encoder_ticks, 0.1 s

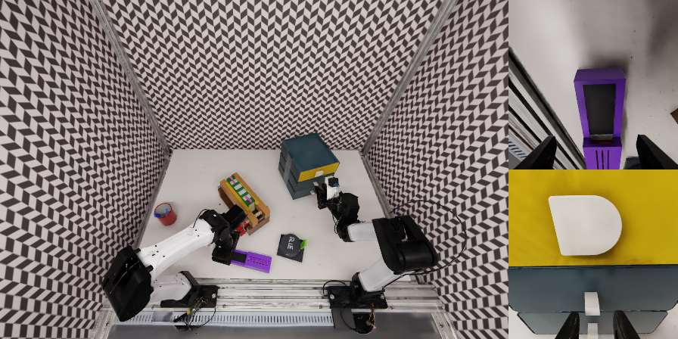R joints 7 93 24 57 -11 -2, 404 -223 125, 93 30 -22, 31 -95 0, 30. L joints -43 72 47 -62 5 -117, 136 160 84, -5 -10 -99, 96 -27 -2, 67. Camera -112 61 901, 62 1 -78, 1 -100 -1
2128,3104,2316,2700,1928,2022,30,1561,2868,2584,1339,2106,719,67

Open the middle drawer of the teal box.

2143,3155,2359,2697,1944,2028,26,1563,2866,2584,1341,2107,720,68
